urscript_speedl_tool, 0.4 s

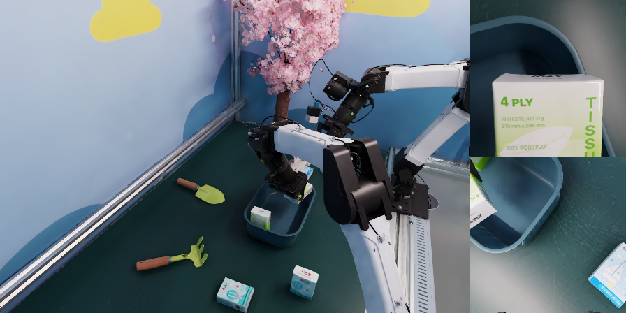R 280 485 790, -52 82 -25, -18 18 97, 49. L 171 554 636, 42 88 23, 69 -14 -71, 45. Camera 651, 0 56 83, 100 0 0

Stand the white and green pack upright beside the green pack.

speedl(in_tool([0.097, -0.195, 0.065, 0.30, 0.19, 1.03]), a=5) # right
rq_move(121) # right
speedl(in_tool([-0.049, 0.030, -0.104, 0.29, 0.93, -0.31]), a=5) # left
rq_move(143) # left
